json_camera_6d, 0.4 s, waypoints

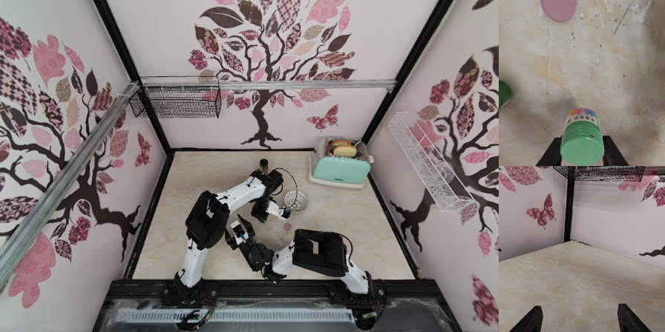R -68 222 797, -54 -68 49, 84 -49 24, 65. L 57 219 878, 6 69 72, -34 70 -63, 33. Camera 885, -2 -65 -76
{"right": {"position": [-0.068, 0.222, 0.797], "rotation": [-0.077, -0.542, -0.837, 0.835, -0.493, 0.243], "gripper": 0.065}, "left": {"position": [0.057, 0.219, 0.878], "rotation": [0.939, 0.203, -0.277, -0.337, 0.697, -0.632], "gripper": 0.033}}

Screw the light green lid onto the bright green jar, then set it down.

{"right": {"position": [-0.058, 0.231, 0.813], "rotation": [-0.150, -0.562, -0.813, 0.855, -0.487, 0.178], "gripper": 0.065}, "left": {"position": [0.060, 0.233, 0.907], "rotation": [0.967, 0.183, -0.177, -0.254, 0.732, -0.632], "gripper": 0.018}}
